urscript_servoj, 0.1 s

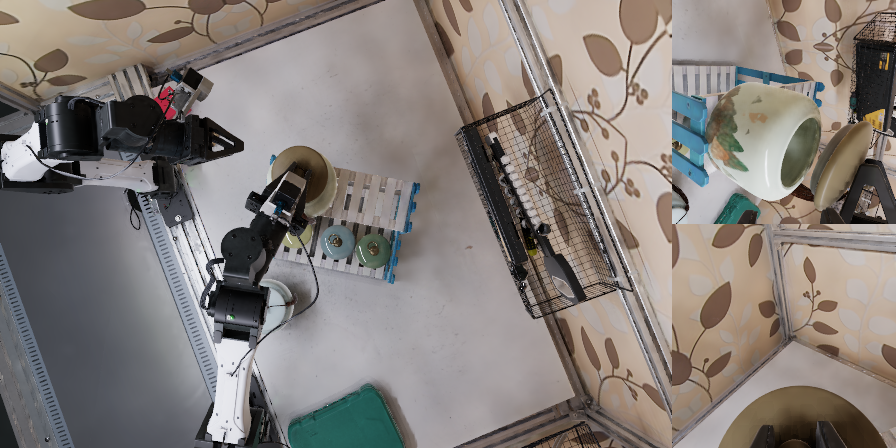R joints 61 109 127 -33 18 12, 317 143 448, 72 65 -24, 64 -76 -13, 20. L joints -15 64 106 -79 6 -86, 227 228 434, 76 -31 -58, 53 -22 82, 30. Camera 326 3 1296, 2 5 -100, 93 -36 0
servoj([1.0571, 1.9061, 2.2125, -0.5686, 0.3110, 0.2103]) # right
rq_move(198) # right
servoj([-0.2537, 1.1103, 1.8585, -1.3739, 0.1087, -1.5009]) # left
rq_move(170) # left

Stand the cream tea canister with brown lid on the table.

servoj([1.0593, 1.9032, 2.2241, -0.5918, 0.3145, 0.2061]) # right
rq_move(255) # right
